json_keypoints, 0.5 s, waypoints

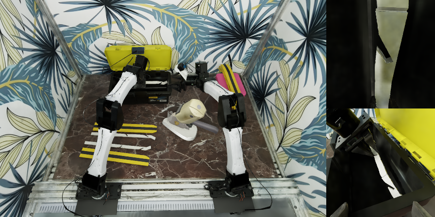R 558 -48 141, 26 92 -29, 96 -28 -4, 76. L 589 135 99, 53 0 -85, 85 1 53, 14. Camera -140 24 891, 56 -2 -83, -2 -100 1
{"right": {"points": [526.5, -158.9, 176.2, 511.7, -34.9, 143.3, 603.4, -61.8, 139.6]}, "left": {"points": [524.9, 134.7, 200.9, 603.0, 134.9, 108.2, 574.3, 134.6, 90.2]}}

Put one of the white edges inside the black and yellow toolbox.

{"right": {"points": [524.4, -158.5, 168.4, 511.8, -35.3, 131.7, 602.8, -64.7, 126.8]}, "left": {"points": [514.8, 138.8, 212.0, 600.4, 139.2, 123.5, 553.0, 138.7, 95.0]}}
